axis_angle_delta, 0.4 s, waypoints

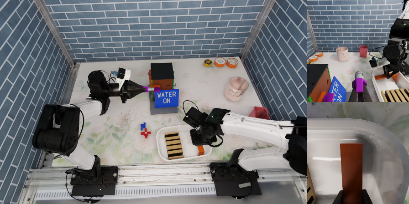R 128 -169 56, 10 2 -99, 10 -99 -1, 23. L 292 80 256, -1 -100 1, -100 1 0, 8. Camera -179 35 836, 57 0 -82, -3 -100 -2

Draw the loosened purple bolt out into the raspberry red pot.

right position: 0.1 0.0 -0.2; rotation: -0.96 0.04 -0.29 0.1; gripper: 0.0
left position: 0.1 -0.3 0.0; rotation: 0.07 0.26 0.96 0.5; gripper: 0.1
